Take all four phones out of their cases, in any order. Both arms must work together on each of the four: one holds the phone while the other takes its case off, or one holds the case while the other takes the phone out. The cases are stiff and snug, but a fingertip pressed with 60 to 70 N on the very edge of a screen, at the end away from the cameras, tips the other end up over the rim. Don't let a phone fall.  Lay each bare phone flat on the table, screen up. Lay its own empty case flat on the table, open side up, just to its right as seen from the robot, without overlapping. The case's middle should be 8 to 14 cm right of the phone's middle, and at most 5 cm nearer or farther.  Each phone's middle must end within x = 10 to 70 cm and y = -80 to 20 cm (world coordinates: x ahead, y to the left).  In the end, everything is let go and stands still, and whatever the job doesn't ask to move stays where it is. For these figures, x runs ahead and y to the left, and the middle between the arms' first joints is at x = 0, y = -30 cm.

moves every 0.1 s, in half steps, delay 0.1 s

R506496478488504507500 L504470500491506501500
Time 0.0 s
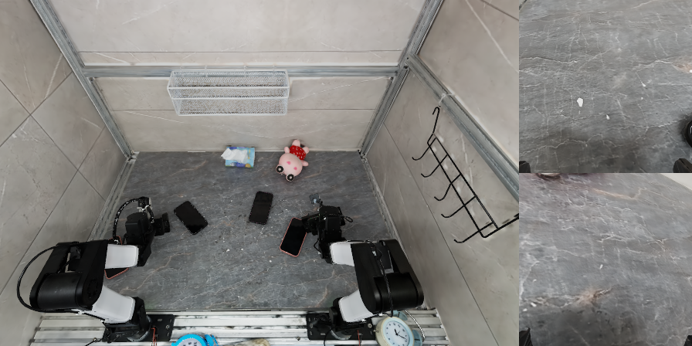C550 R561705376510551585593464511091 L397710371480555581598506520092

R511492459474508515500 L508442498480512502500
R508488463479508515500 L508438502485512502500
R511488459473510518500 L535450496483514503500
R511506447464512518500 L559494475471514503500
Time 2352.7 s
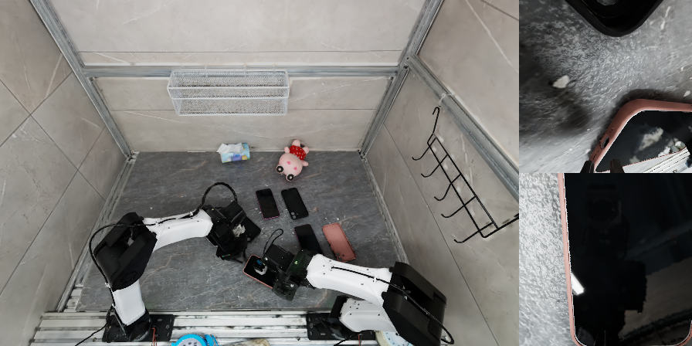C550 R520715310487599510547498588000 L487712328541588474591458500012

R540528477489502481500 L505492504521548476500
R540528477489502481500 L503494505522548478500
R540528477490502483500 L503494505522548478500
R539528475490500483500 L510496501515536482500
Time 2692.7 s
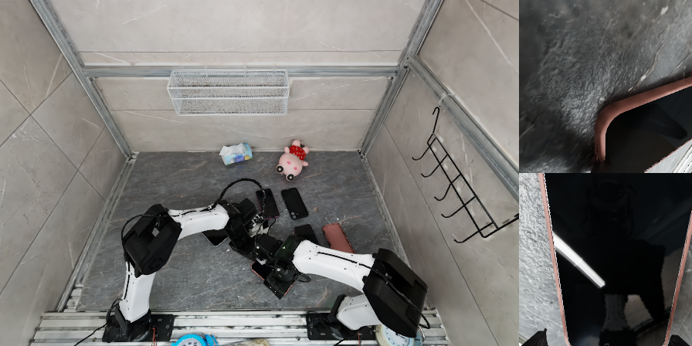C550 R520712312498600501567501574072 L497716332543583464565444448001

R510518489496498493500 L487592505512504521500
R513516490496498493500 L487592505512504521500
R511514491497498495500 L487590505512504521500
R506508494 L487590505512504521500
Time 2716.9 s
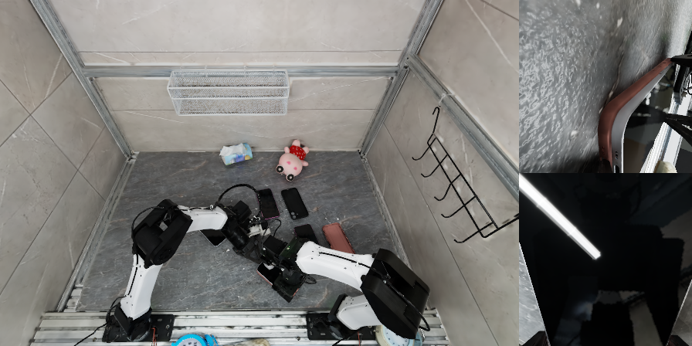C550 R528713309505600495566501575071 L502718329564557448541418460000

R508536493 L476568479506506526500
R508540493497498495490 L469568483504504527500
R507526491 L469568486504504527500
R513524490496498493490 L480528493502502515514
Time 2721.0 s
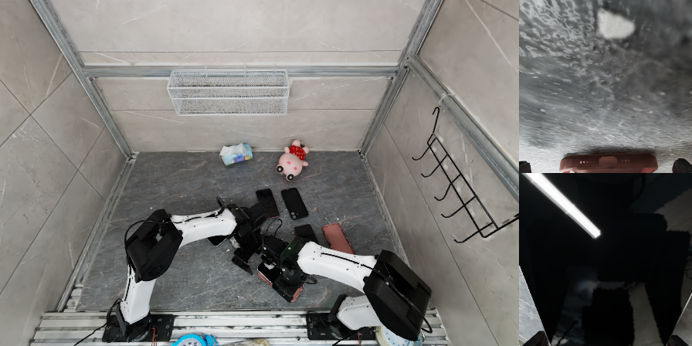C550 R528715309504600495566501575071 L502714327536588469563502578091

R509522492497498495490 L494492501
R509522492497498495490 L494492501
R509522492496498493490 L496492500
R509522492496498493490 L497492502
R509522492496498493490 L500492500
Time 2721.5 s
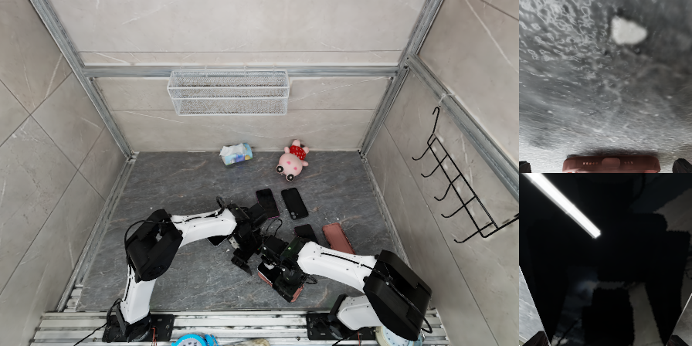C550 R528715309504600495566501575071 L501714327534589469563503578091

R509522492497498495490 L501492502
R509522492496498493490 L504492502
R509522492496498493490 L504492502
R509522492497498495490 L504492502
R509522492497498495490 L505492504
R509522492496498493490 L505492504
R509522492496498493490 L504494502
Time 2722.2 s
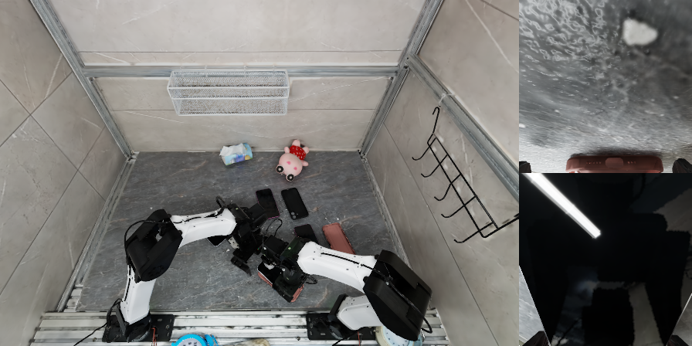C550 R528715309504600495566501575071 L501714327534589469563503578091

R509522492496498493490 L504496502
R509522492497498495490
R509522492497498495490
R509522492496498493490
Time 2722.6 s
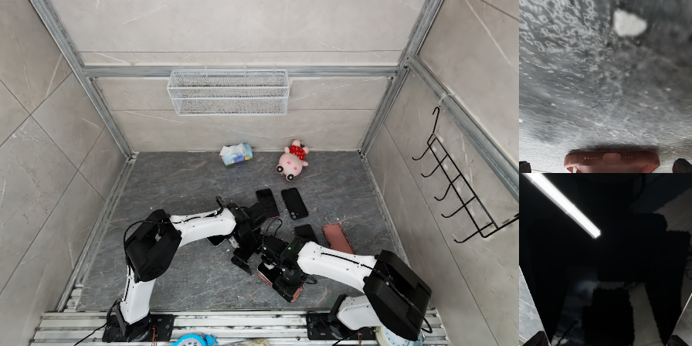C550 R528715309504600495566501575071 L501713327535589469563503578091

R509522492496498493490 L500500500500500500495
R509522492497498495490 L500500500500500500495
R509522492497498495490 L500500500500500500495
R509522492496498493490 L500500500500500500495
R509522492496498493490 L500500500500500500495
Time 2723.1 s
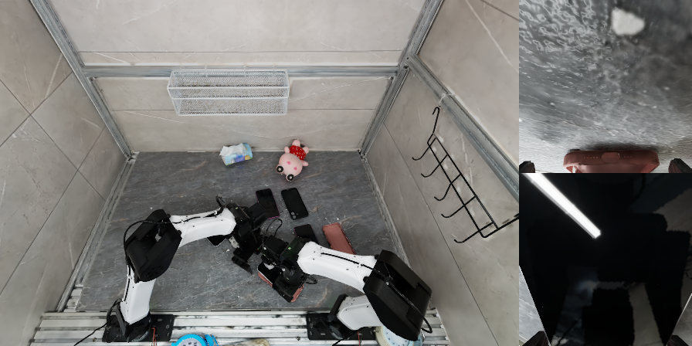C550 R528715309504600495566501575071 L501713327535589469563503578085

R509522492496498493490 L500500500500500500495
R509522492496498493490 L500500500500500500495
R509522492496498493490 L500500500500500500495
R509522492497498495490 L500500500500500500495
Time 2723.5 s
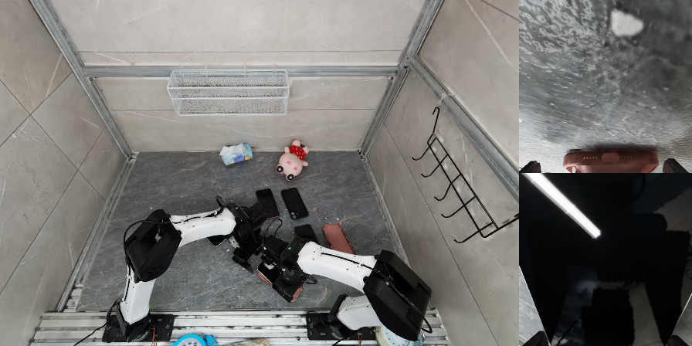C550 R528715309504600495566501575071 L501713327535589469562502578078

R509522492497498495490 L499500498500500500495
R509522492496498493490 L499500498499500498495
R509522492496498493490 L501500497499500498495
R509522492496498493490 L501500497499500498495
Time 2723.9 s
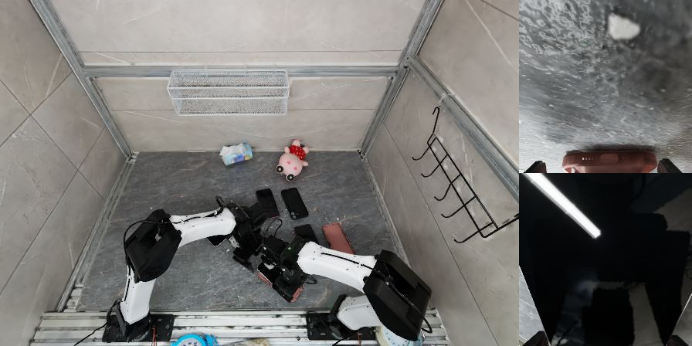C550 R528715309504600495566501575071 L501713328535589470562502578070

R509522492496498493490 L500500496497500499495
R509522492496498493490 L500500496497500499495
R509522492496498493490 L500500496497500499495
R509522492497498495490 L500500496497502499495
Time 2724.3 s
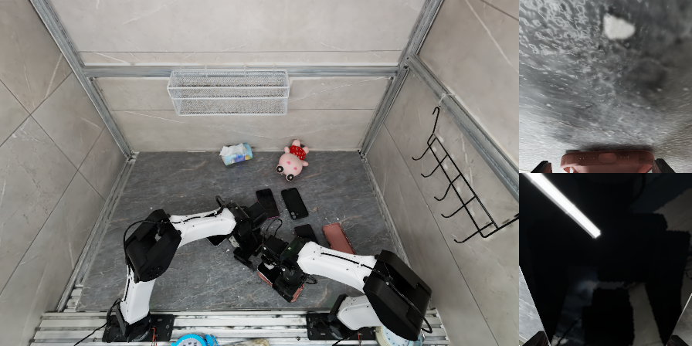C550 R528715309504600495566501575071 L501713328535589470562502578064

R509522492496498493490 L500502496497502499495
R509522492496498493490 L500502496498502501495
R509522492497498495490 L500502496
R509522492497498495490
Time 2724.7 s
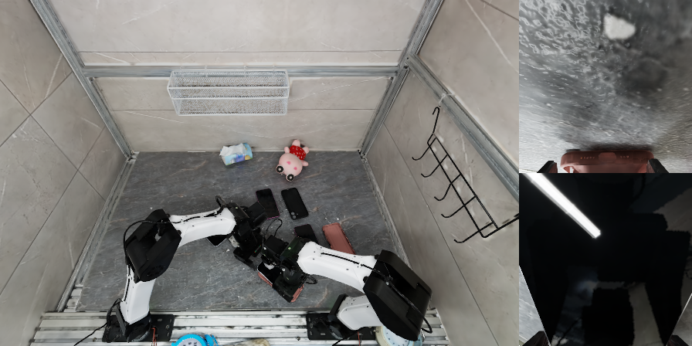C550 R528715309504600495566501575071 L501713328535589470562502579057

R509522492496498493490
R509522492496498493490
R509522492496498493490
R509522492497498495490
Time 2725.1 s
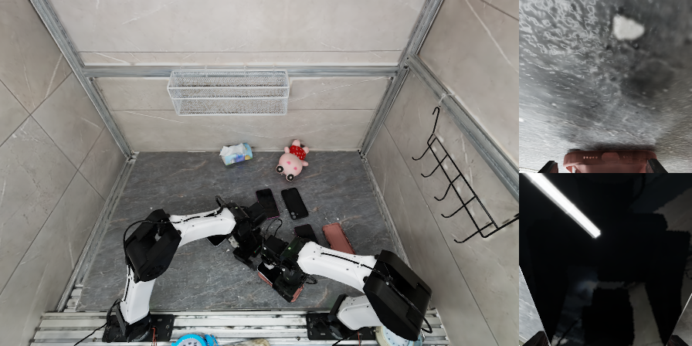C550 R528715309504600495566501575071 L501713327535589469562503578057

R509522492496498493490
R509522492496498493490
R509522492496498493490
R509522492496498493490
R509522492497498495490
R509522492496498493490
R509522492496498493490
R509522492496498493490
R509522492497498495490
R509522492497498495490
R509522492496498493490
R509522492496498493490
R509522492496498493490 L501502502502500499460
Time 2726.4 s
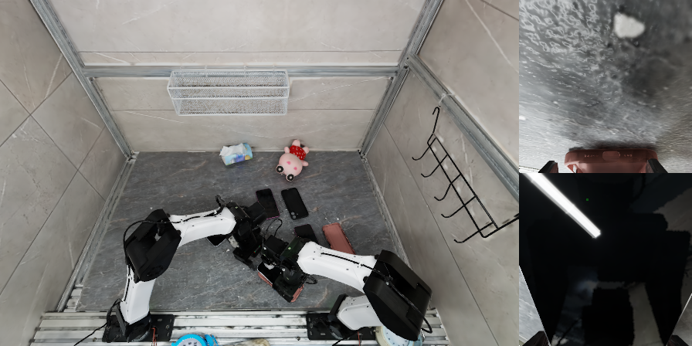C550 R528715309504600495566501575071 L501713327534589469562503578057

R509522492496498493490 L501502502500500500460
R509522492497498495490 L499502498500498500462
R509522492497498495490 L502502499499498498482
R509522492497498495490
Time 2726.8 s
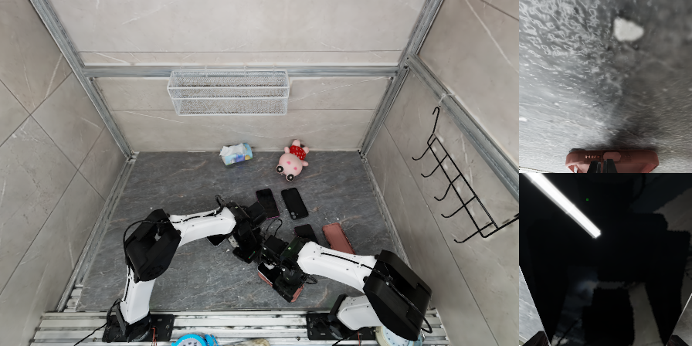C550 R528715309504600495566501575071 L501713328534589470562503578000

R509522492497498495490
R509522492497498495490
R509522492497498495490
R509522492497498495490
R509522492497498495490
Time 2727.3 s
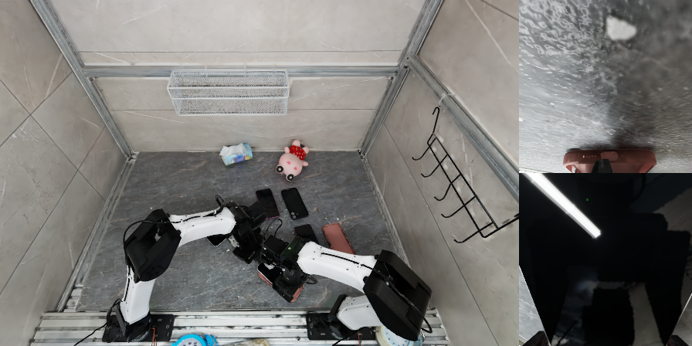C550 R528715309504600495566501575071 L501713328535589470562502578000

R509522492497498495490 L498502497
R509522492497498495490 L498500497
R509522492497498495490 L497500495
R509522492497498495490 L497500495
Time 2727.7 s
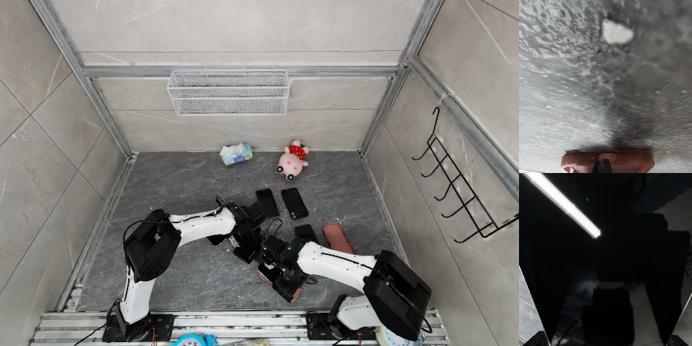C550 R528715309504600495566501575071 L501713328535589470562502579000

R509522492497498495490 L497500495
R509522492497498495490 L498498497
R509522492497498495490 L498498497
R509522492497498495490 L498498497
R509522492497498495490
R509524492497498495490 L486514499501500509500
R508526490 L471528498503500517500
R508526490 L460542498503500526500
R508526490 L448556498506500534500
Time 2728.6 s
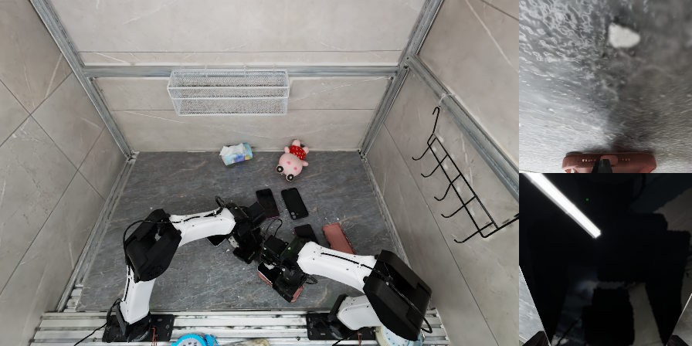C550 R528715309504600495566501575071 L501714328534589470562503579000

R508526490 L454548504508500530500
R509522492495500496490 L462536506507500524500
R509518492494500494490 L467528508507500519500
R508516490494498494490 L467528508507500519500
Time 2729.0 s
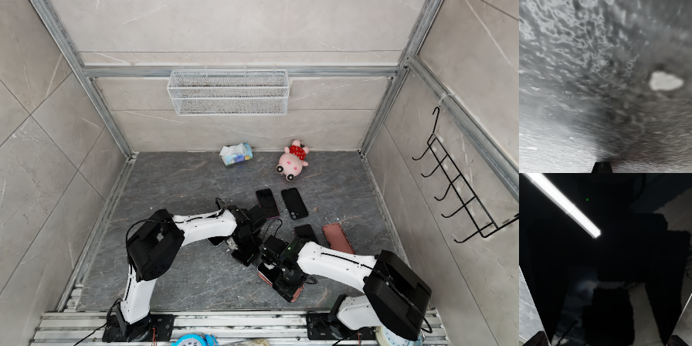C550 R528715309504600495566501575071 L499717327530590469562506578000

R508512490493498492490 L467528508507500519500
R509508492493498492490 L467528508507500519500
R509504492492498491490 L467528508507500519500
R506502494493498492490 L467528508507500519500
R506498494493498492490 L467528508507500519500
R506496494493500492490 L467528508507500519500
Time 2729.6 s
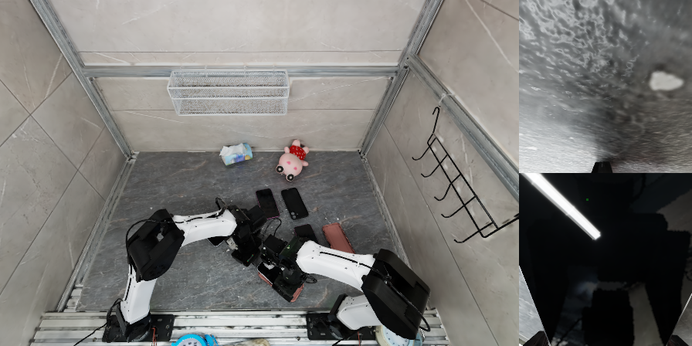C550 R528715309505600494566501575071 L499717327530590469562506578000

R506492494493500492490 L467528508507500519500
R506488494493500492490 L467528508507500519500
R506486494493500492490 L467528508507500519500
R508488493494500494490 L467528508507500519500
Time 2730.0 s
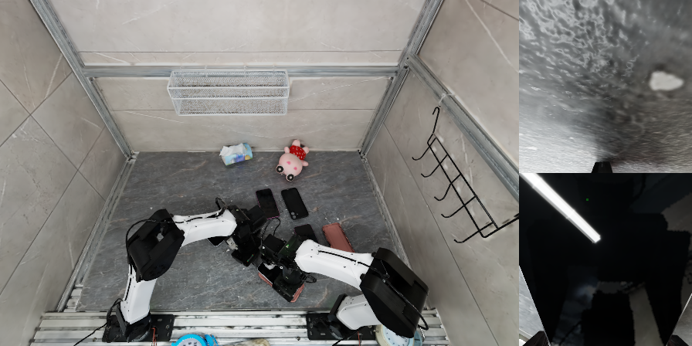C550 R528714309507600493566501575071 L499717327530590469562506578000

R509490492 L467528508507500519500
R510492489 L469528507507500519500
R514490487 L467528508507500519500
R515490486 L467528508507500519500
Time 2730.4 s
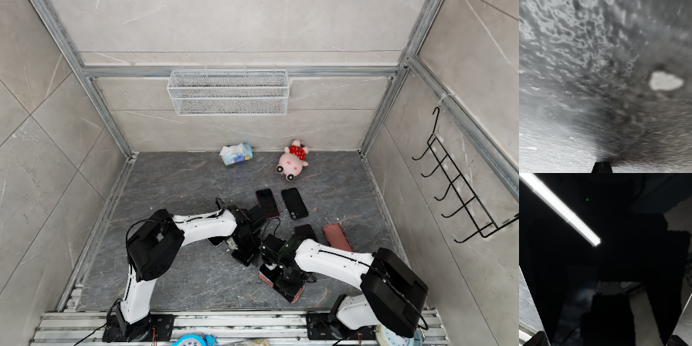C550 R529714308508599492566501575071 L499717327530590469562506578000

R518492483 L467528508507500519500
R515496486 L467528508507500519500
R512498488 L469528507507500519500
R508500490 L467528508507500519500
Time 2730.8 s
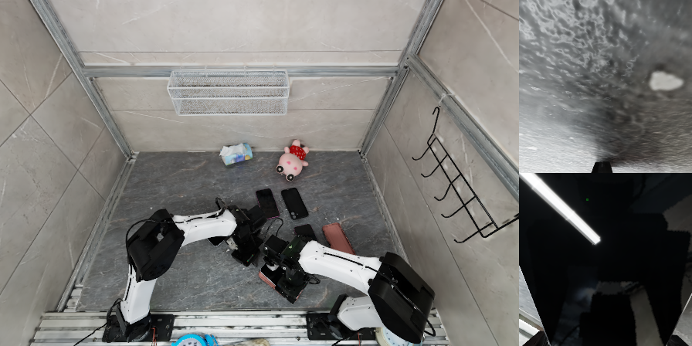C550 R531713307508599492566501575071 L499717327530590469562506578000

R507500491 L469528507507500519500
R508500493 L469528507507500519500
R506498494 L469528507507500519500
R506498494 L469528507507500519500
R504500495 L469528507507500519500
L469528507507500519500
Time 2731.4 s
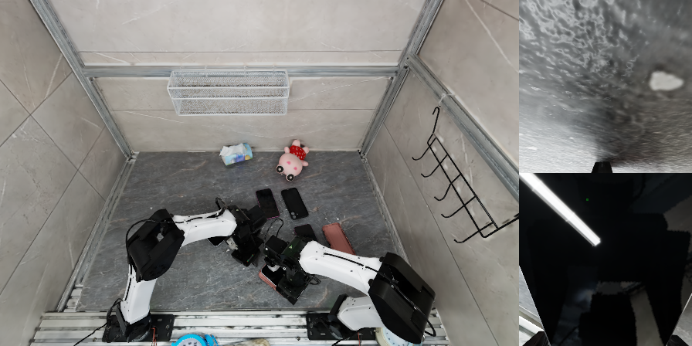C550 R532712306509599491566501575071 L499717327530590469562506578000

L469528507507500519500
L469528507507500519500
L469528507507500519500
L467528508507500519500
L474512506505500516500
L480496505503500510500
L485480502501500506500
L491464501499500503500
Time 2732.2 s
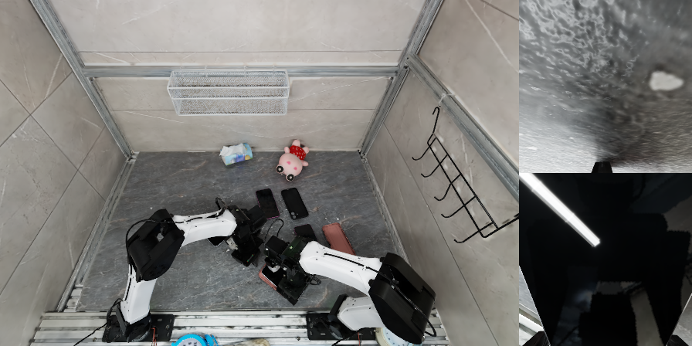C550 R532713306509599491566501575071 L498717326530590469562507578000

L486446508509500507500
L490428518519500509500
L492414526529502511540
L489408529534502515540
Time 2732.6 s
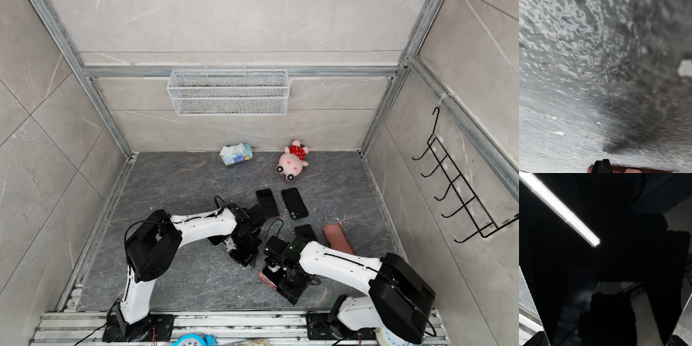C550 R532713306509599491566501575071 L497713326525592469562509578008

L459422529530510512540
L428440531525518511540
L417454528519522509540
L406462529518526508526
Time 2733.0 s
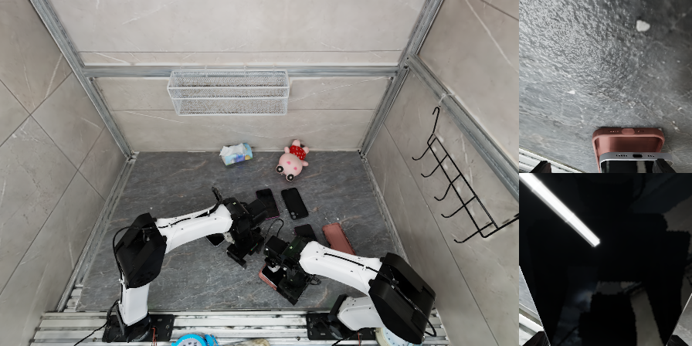C550 R532713306509599491566501575071 L493703327521595477566503575074

L401466528518532508510
L411468522516532507500
L409462523517534506500
L407462524517536506500
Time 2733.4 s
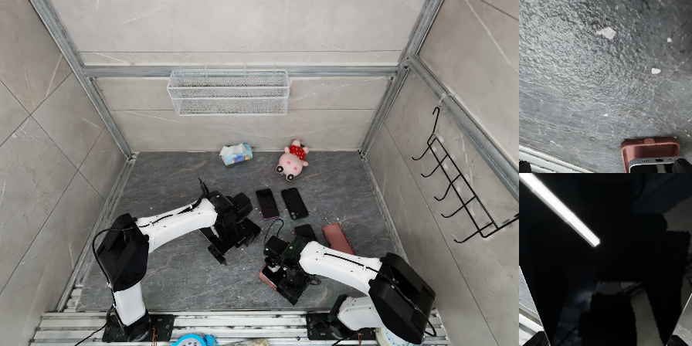C550 R532713306509599491566501575071 L481700330517596479574502567091

L410466520516534507500
L406466522516536507500
L404466522516538507500
L409470519516534507500
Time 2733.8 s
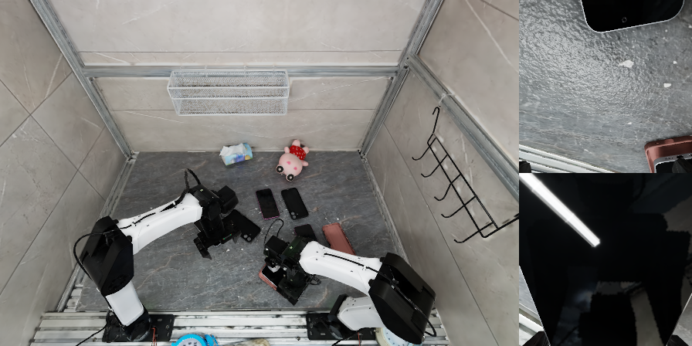C550 R532713306509599491566501575071 L469696332514597481582499557091

L406466518517536509500
L403466517517538509500
L411468518515536510500
L404468519515538510500
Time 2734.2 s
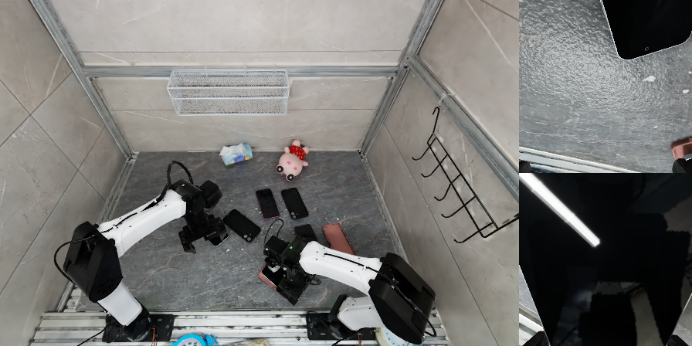C550 R532713306509599491566501575071 L456691335512598484590496544091

L402468518515540510500
L409470514513536511500
L404468514513538511500
L403468513513540511500
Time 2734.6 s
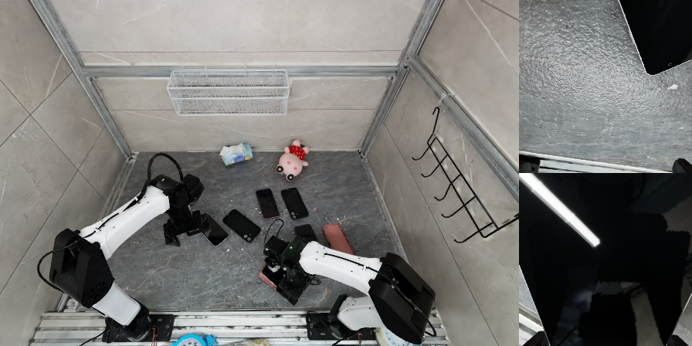C550 R532713306509599491566501575071 L445688337509599486594495532091

L409470514513538511500
L406468513514538513500
L409468514514540513500
L411468515513538511500
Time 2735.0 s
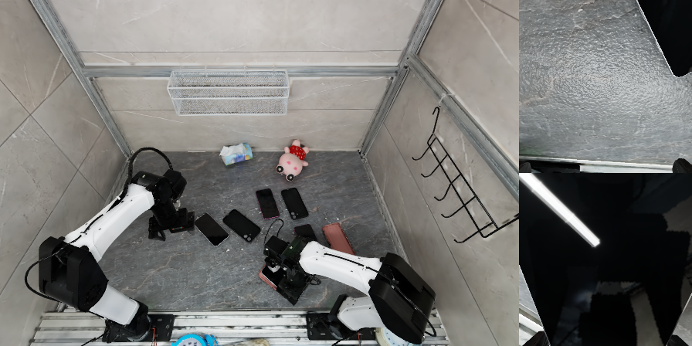C550 R532713306509599491566501575071 L432685339506599489598495517091

L433472512513530511500
L444472512513528511500
L451472515513524511500
L449470516512520509500
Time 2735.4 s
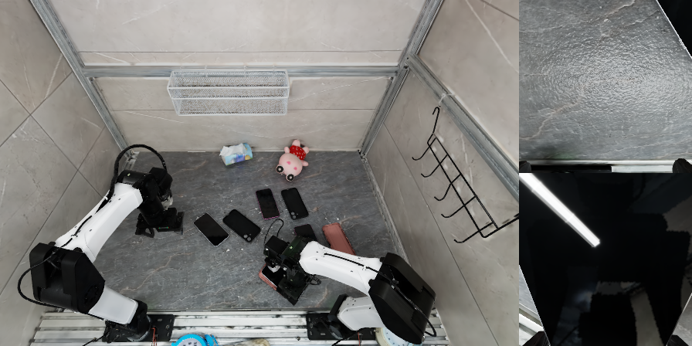C550 R532713306509599491566501575071 L424683340505599490600496505091

L450470518514518508500
L456470516514516508500
L461472516514516508500
L462470515515514510500
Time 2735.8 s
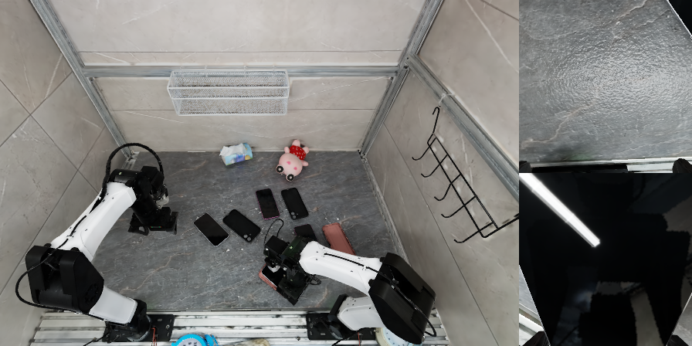C550 R532713306509599491566501575071 L420683340504599491600496501091

L463470517515512510500
L462470515515512510500
L467472515512510509500
L473474513512508509500
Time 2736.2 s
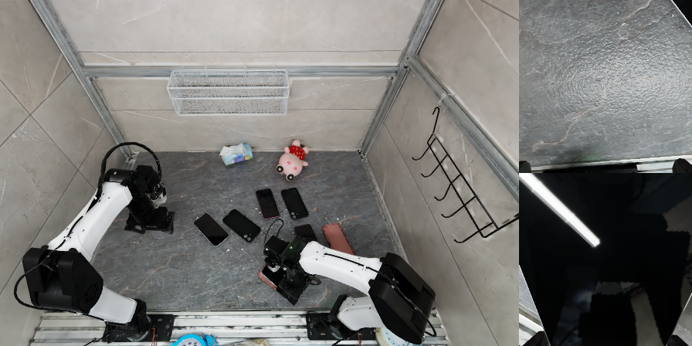C550 R532713306509599491566501575071 L418682341504600492600496496091

L478474513512506509500
L479476512512504509500
L479476512512502509500
L479476512512502509500
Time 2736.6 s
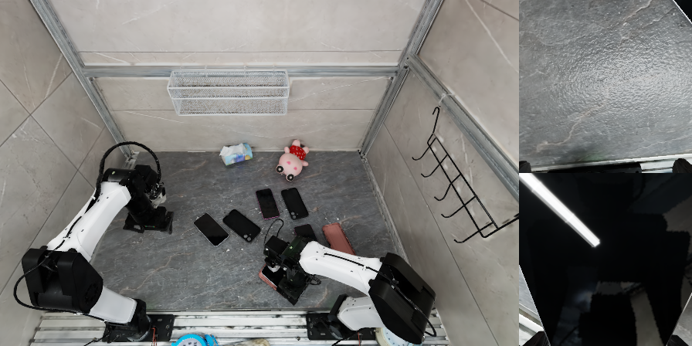C550 R532713306509599491566501575071 L417681341504600492600496494091

L481480511510502508500
L488488507506502506500
L493496504
hold
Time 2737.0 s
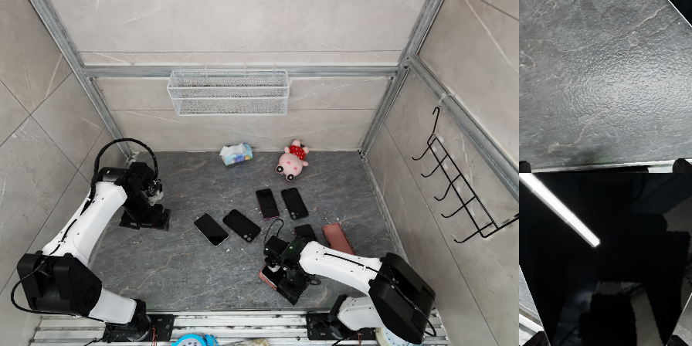C550 R532713306509599491566501575071 L415679342500600497600500493091

hold
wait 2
R497494502506500506490
R495488503512498512490
R492480507517498518490
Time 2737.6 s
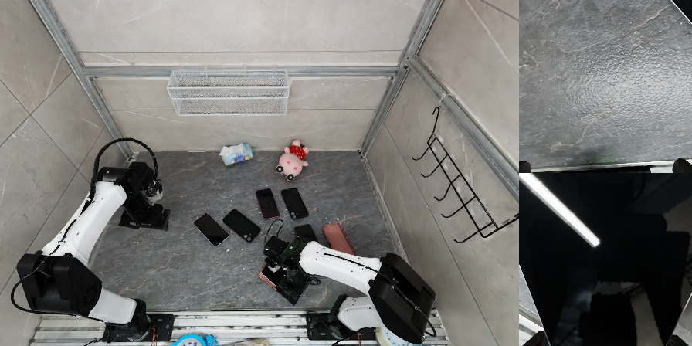C550 R532713306508599491566501575071 L414678342499600497600500493091

R489476509522498522490
R488472512517500518490
R487468510511500510490
R487464510505500504490
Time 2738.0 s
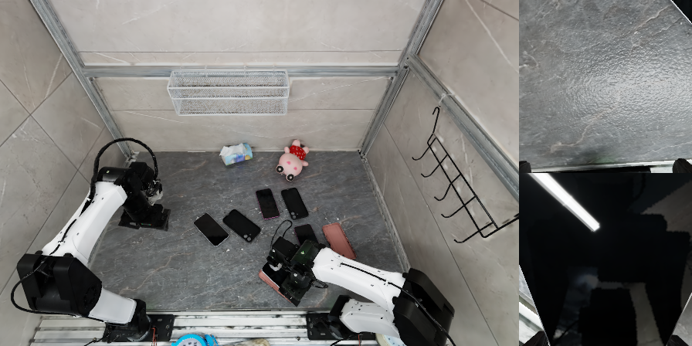C550 R531709306499600498566502575071 L414678342499600497600500493091

R484458512505500504490
R460468512506506503490
R442482508505512501490
R425494507504520502490
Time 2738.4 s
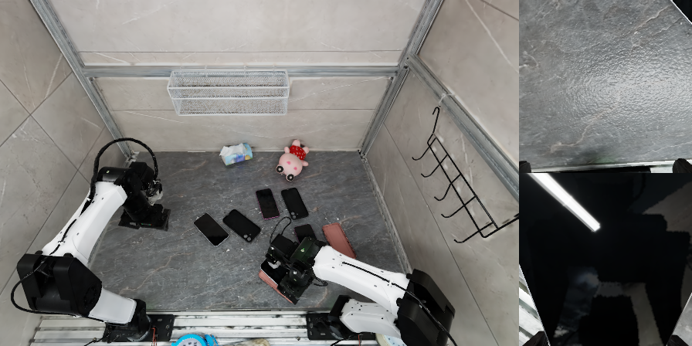C550 R528706306500600498566501575071 L414678342499600497600500493091

R418496511506526503490
R412494517509530507490
R408494517510530508490
R408496517510532508490
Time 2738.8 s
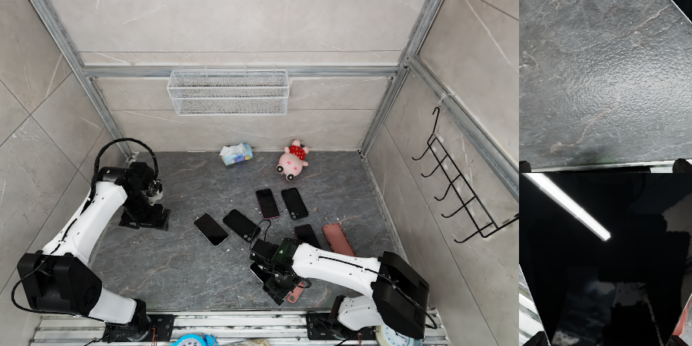C550 R518708306503600497573500569071 L414679342499600497600500493091

R409496514510532508490
R409496514510530508490
R409496514510530508490
R409496514509530507490
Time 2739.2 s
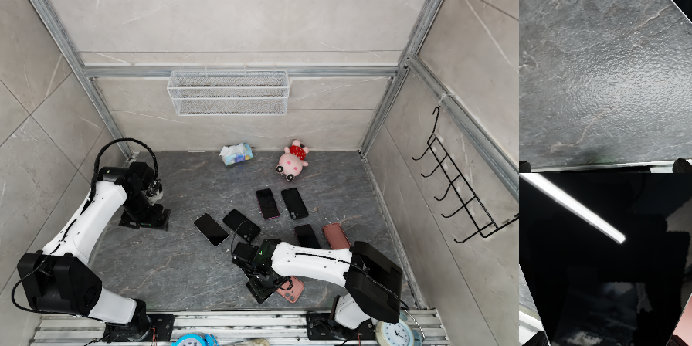C550 R506710306503600498581499559071 L414679342499600497600500493091

R409496511509530507490
R433494512509522507490
R446502506509514507490
R455508503507510505490
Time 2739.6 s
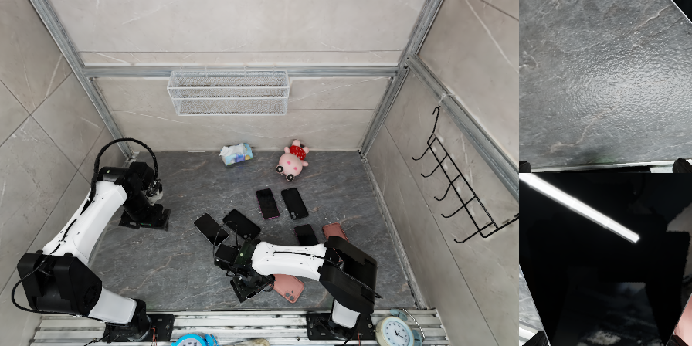C550 R496711307501600499586499550071 L414679342499600497600500493091

R454512501507506505490
R454512504507504505490
R460500507509502507490
R467500510510502508490
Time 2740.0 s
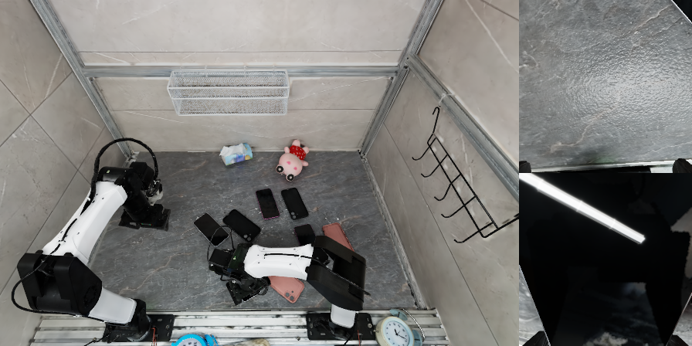C550 R493715306504600498587498549071 L414679342499600497600500493091

R476500510510502508490
R480506509509502507490
R483510507507502505490
R490516506506502503490
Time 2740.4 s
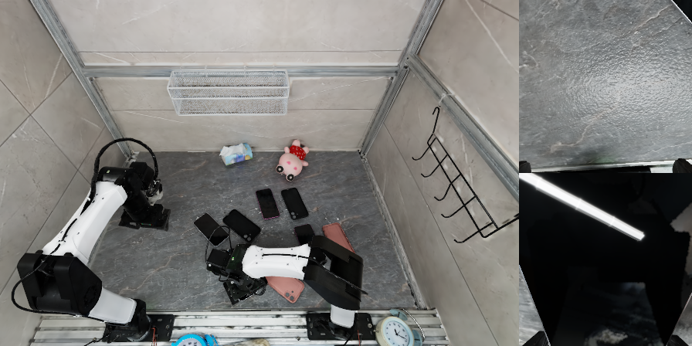C550 R491716306501600499587500548071 L414679342499600497600500493091

R493520504505500501490
R493520504505500501490
R493518504505500501490
R493518504505500501490
R493518504505500501490
R493518504505500501490
R493518504505500501490
R493518504505500501490
R493518504505500501490
R493518504505500501490
R493522504505500501490
R493524504505500501490
R493528504505500501490
R493532504505500501490
R500500500500500500490
hold
R500500500
R499498498
hold
R498498501500500500516
R498498501503500501516
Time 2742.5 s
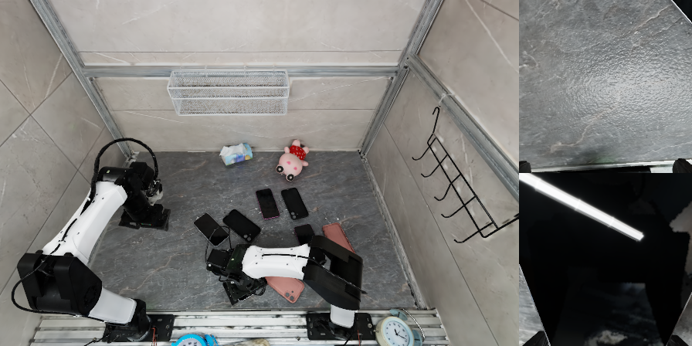C550 R491716306500600499587500548073 L414679342499600497600500493091

R497498502503500501512
R497498502
hold
hold
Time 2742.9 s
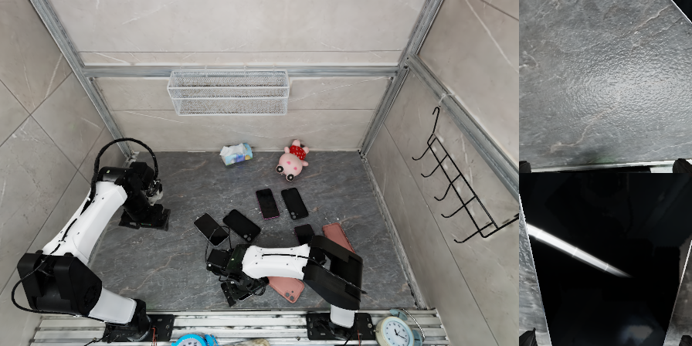C550 R491716306500600499587500548085 L414679342499600497600500493091

hold
hold
hold
hold
hold
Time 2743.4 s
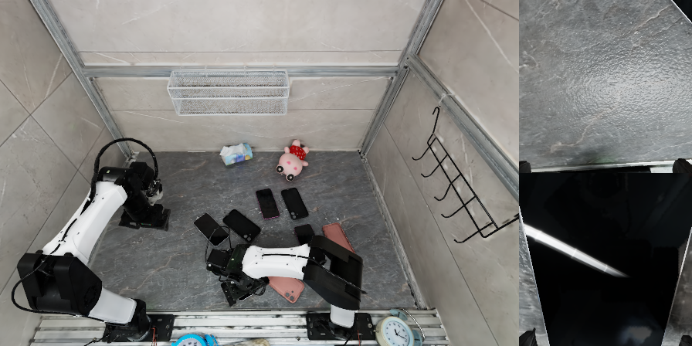C550 R491716306501600500587500548085 L414679342499600497600500493091

R497486499
R497474499
R497442499498500501506
R501414497498500501506
R528418504498490501500
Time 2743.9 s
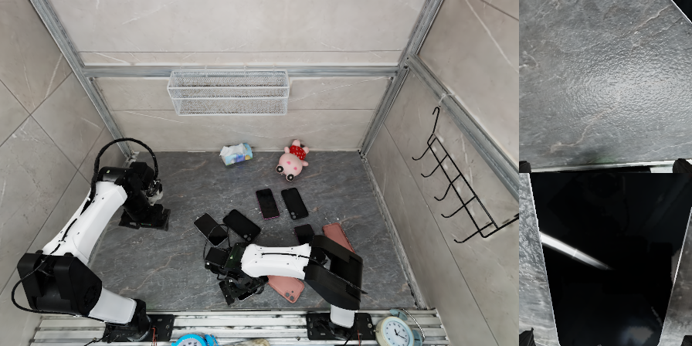C550 R489711307500600500588500548090 L414679342499600497600500493091

R558436508500480500500
R585460511498472497500
R595476512498466492500
R593480513498462492500
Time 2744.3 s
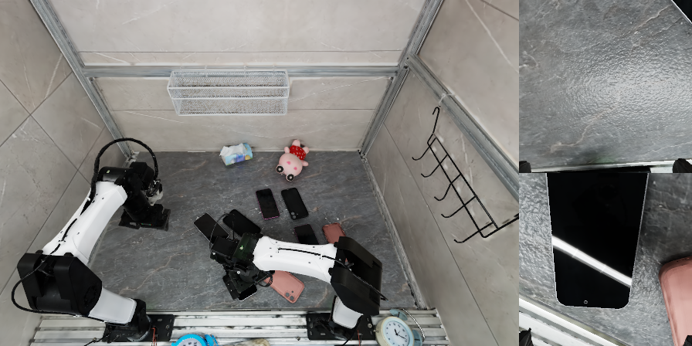C550 R495702309497600501584502554090 L414679342499600497600500493091

R588480511499460494500
R580480511500460496500
R572484509498462497500
R561488506498466497500
